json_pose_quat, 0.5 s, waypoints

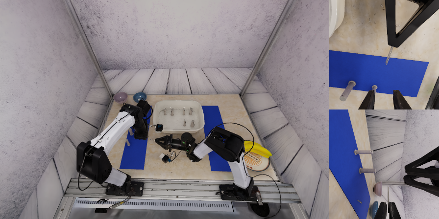R 235 138 122, 18 98 -2, 2 2 100, 2. L 241 208 164, 7 -8 -99, -99 -12 -6, 22. Camera -157 50 862, 65 6 -76, 4 -100 -4
{"right": {"position": [0.235, 0.138, 0.122], "rotation": [0.058, 0.068, 0.711, 0.698], "gripper": 0.002}, "left": {"position": [0.241, 0.208, 0.164], "rotation": [0.004, 0.748, -0.662, 0.052], "gripper": 0.022}}

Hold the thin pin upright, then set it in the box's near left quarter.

{"right": {"gripper": 0.000}, "left": {"position": [0.252, 0.264, 0.148], "rotation": [-0.030, 0.918, -0.373, 0.133], "gripper": 0.028}}
